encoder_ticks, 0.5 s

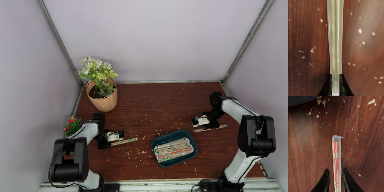R joints -3 105 73 -57 -9 -102, 327 -291 51, -4 17 -99, 99 16 -1, 19. L joints 3 88 44 -44 8 80, 239 289 19, 2 -15 -99, -98 -21 1, 10. Camera -102 75 896, 62 0 -78, -2 -100 -1
2017,3246,2880,1405,1948,888,19,2081,3051,2554,1549,2140,2953,10

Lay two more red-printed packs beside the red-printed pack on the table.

2017,3246,2880,1405,1948,888,18,2079,3043,2559,1542,2152,2957,17
